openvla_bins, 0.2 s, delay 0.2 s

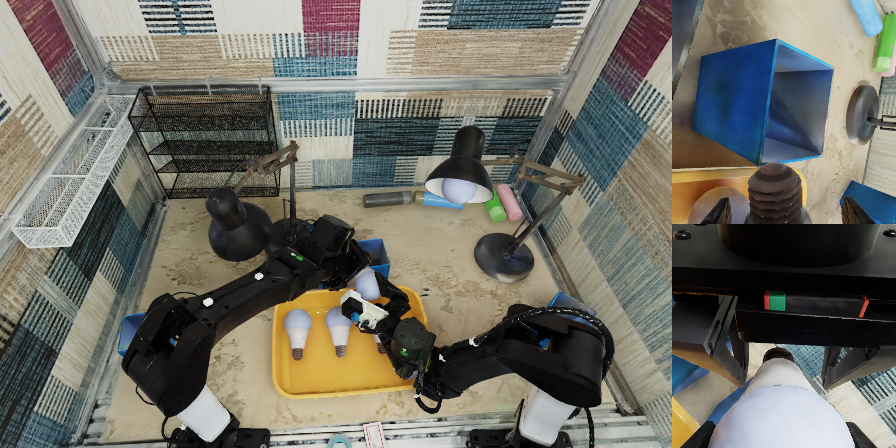R 73 137 842, -34 -70 63, 64 -66 -38, 64. L 51 93 874, 53 7 85, 67 -65 -37, 56. Camera 886, 0 -65 -76

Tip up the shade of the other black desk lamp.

128 128 128 128 128 128 162 123 119 111 140 143 129 155
